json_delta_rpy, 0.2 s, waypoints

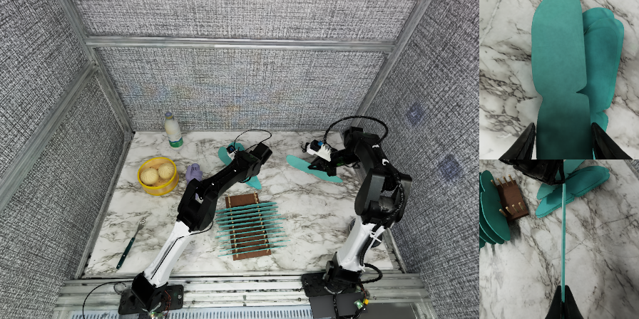R 396 -303 150, 24 66 -71, 94 -35 -1, 2. L 472 -28 46, 56 15 -82, 52 -83 20, 55. Camera -123 50 896, 61 -7 -79, -8 -100 3

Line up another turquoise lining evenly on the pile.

{"right": {"position": {"x": -0.2, "y": 0.0, "z": 0.0}, "rotation": {"roll": -0.1, "pitch": 0.0, "yaw": 0.0}, "grip": 0.00}, "left": {"position": {"x": 4.5, "y": -0.2, "z": 19.1}, "rotation": {"roll": 0.1, "pitch": -3.1, "yaw": 0.5}, "grip": 0.55}}
